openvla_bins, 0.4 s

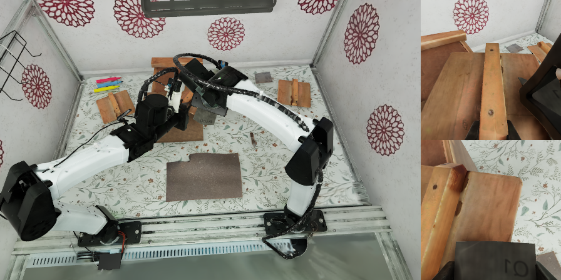R 0 -122 794, -2 -8 100, 95 31 5, 64. L -80 -115 794, 44 -52 73, 89 38 -26, 19. Camera 861, -2 -53 -85

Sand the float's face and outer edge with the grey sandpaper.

132 133 125 150 94 160 157 128 128 128 128 128 128 0
